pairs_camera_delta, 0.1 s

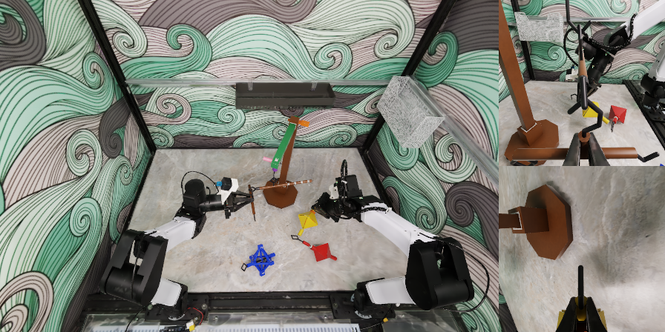R 258 166 889, -42 21 88, 73 65 20, 10. L 2 109 761, 99 -10 10, 14 75 -64, 10. Camera 876, 1 -65 -76

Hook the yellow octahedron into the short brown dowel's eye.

R: position x=-20 y=-36 z=-14 rotation rx=+15.5 ry=-8.9 rz=-5.8 grip=-10 | L: position x=+0 y=+0 z=+0 rotation rx=-0.1 ry=+0.0 rz=+0.0 grip=-10
